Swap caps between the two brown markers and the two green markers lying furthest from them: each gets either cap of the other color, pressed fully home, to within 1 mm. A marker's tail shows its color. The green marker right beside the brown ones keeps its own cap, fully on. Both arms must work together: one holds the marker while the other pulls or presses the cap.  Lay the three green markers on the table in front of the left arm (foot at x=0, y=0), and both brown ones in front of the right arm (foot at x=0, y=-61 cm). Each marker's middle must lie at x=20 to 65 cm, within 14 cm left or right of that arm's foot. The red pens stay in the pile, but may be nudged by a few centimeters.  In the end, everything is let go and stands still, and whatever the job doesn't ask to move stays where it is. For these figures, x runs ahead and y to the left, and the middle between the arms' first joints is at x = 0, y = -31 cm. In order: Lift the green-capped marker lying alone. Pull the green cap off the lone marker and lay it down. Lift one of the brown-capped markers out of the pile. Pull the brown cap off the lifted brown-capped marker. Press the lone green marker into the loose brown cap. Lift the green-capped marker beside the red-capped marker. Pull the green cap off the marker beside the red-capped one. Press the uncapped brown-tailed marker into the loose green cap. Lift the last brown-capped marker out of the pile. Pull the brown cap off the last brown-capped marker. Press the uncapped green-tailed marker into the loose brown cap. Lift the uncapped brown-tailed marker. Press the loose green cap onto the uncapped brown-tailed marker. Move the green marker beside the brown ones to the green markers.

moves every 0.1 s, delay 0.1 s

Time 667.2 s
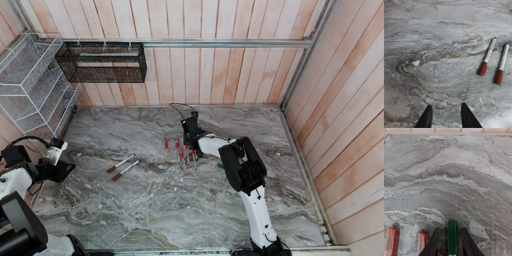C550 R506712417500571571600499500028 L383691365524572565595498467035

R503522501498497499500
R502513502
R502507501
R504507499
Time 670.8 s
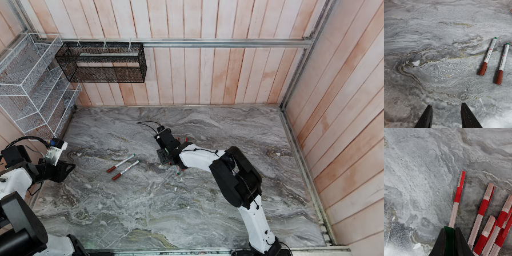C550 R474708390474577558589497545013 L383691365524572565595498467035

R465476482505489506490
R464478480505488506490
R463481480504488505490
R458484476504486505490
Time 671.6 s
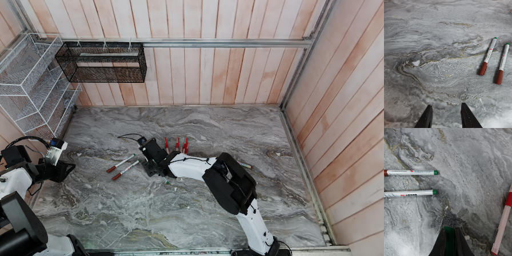C550 R457707377460576551577498564013 L383691365524572565595498467035

R461491482503488505490
R460488481503488505490
R458485481503488505490
R452484477503486505490
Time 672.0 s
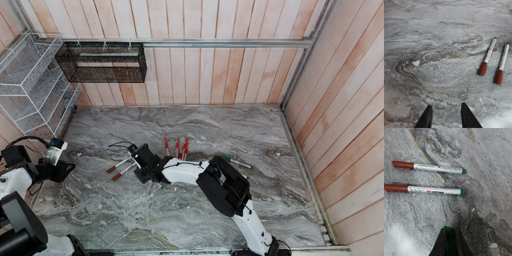C550 R449709370454576545569499572013 L383691365524572565595498467035

R449486471502484504490
R452489469502483503490
R454491469501484503490
R456495469501484502490
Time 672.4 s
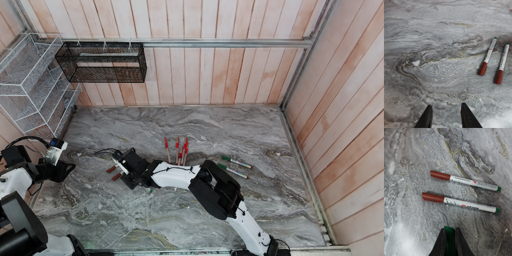C550 R435708362446574539558499582013 L383691365524572565595498467035

R456497469501484502490
R462498472500486502490
R474508480500490502490
R483518488500494502490
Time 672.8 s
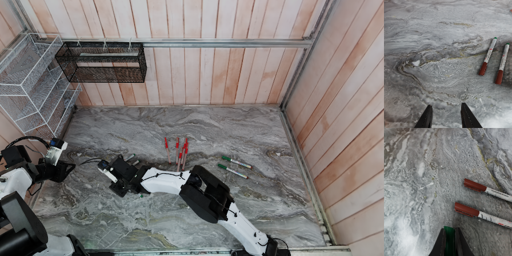C550 R425711354441575531546499589013 L383691365524572565595498467035

R488518494501496503490
R489516496501497504490
R490506496502498504490
R491500496501498504490
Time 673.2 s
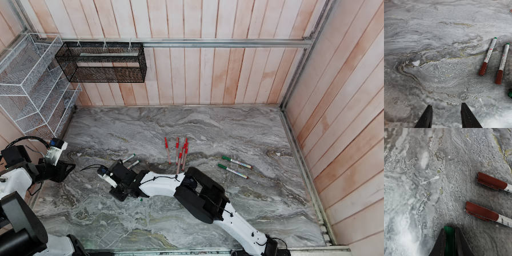C550 R423717353440575529544499590013 L383691365524572565595498467035

R493500496
R494500495
R494500495500498501514
R494499495500498501513
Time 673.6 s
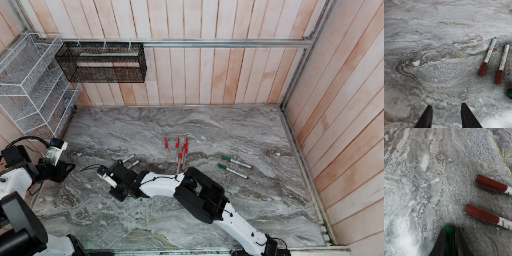C550 R423717353439574530544500590014 L383691365524572565595498467035

R495499496500498501511
R495498496
R496488496
R497478498
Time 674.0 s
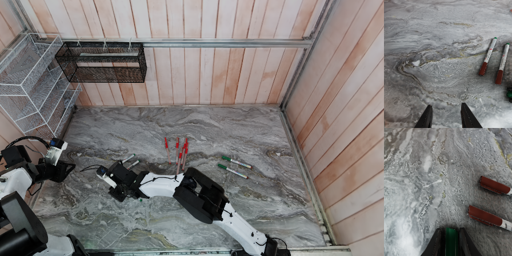C550 R422717353438573529543500590025 L383691365524572565595498467035

R503470497500500500521
R507463496501500501521
R509458496501500502511
R508457496502500503500
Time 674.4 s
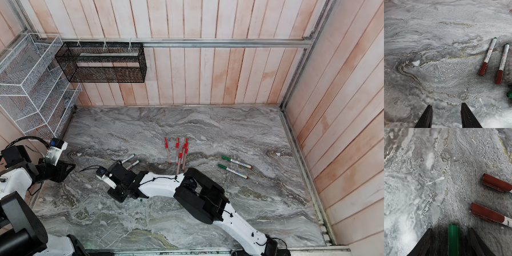C550 R424716351440575528542500591045 L383691365524572565595498467035

R507457497502501503500
R508462497502501503500
R509467497
R509468498
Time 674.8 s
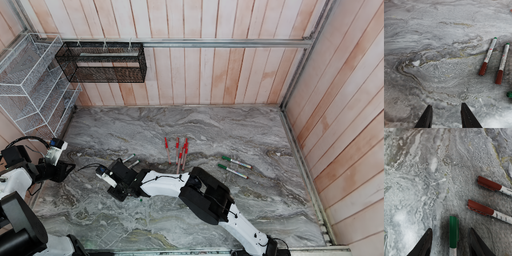C550 R425711350440575528542500591045 L383691365524572565595498467035

R507467499501501503500
R507466499501501503500
R507466499502501503500
R506468500502501503500
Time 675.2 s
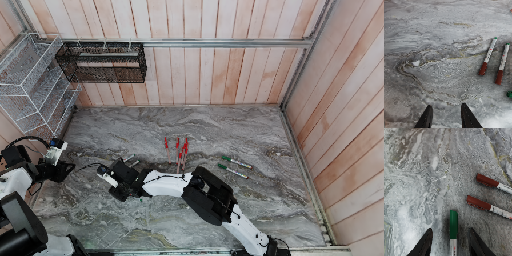C550 R427709349440575527542500591045 L383691365524572565595498467035

R505471500502501503500
R504473501502501503500
R503475501502501503500
R503474501502501503500
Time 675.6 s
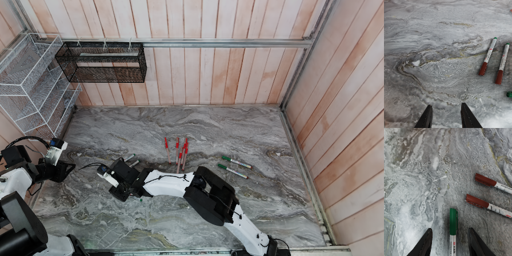C550 R427708349440575527542500591045 L383691365524572565595498467035

R502473501502501503500
R501475502502501503500
R500483501
R500495501
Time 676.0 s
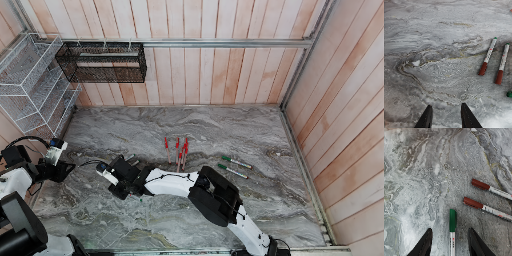C550 R427702349438573528542500591045 L383691365524572565595498467035

R501503501
R501504501
R500503501
R500503501
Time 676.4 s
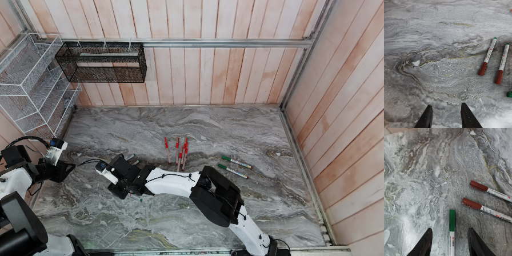C550 R428701349438573529542500591045 L383691365524572565595498467035

R500503501
R500502501
R500502501
R500502501
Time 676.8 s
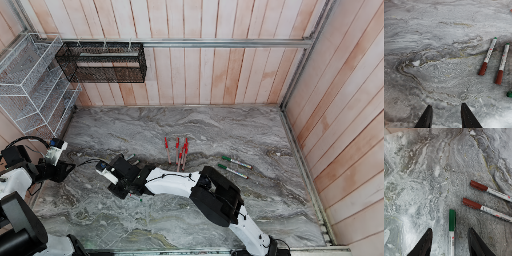C550 R428701349438573529542500591045 L383691365524572565595498467035

R500502501
R500502501
R500502500
R499502500
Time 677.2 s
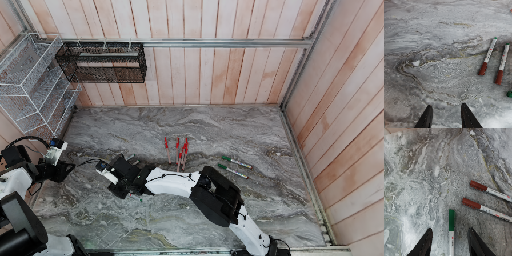C550 R428701349438573529542500591045 L383691365524572565595498467035

R499502500
hold
R499502500
R500502500
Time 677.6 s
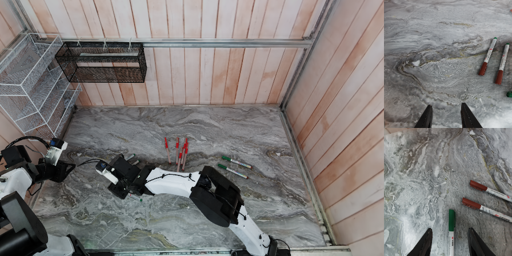C550 R428701349438573529542500591045 L383691365524572565595498467035

R499502500
hold
R500502500
done
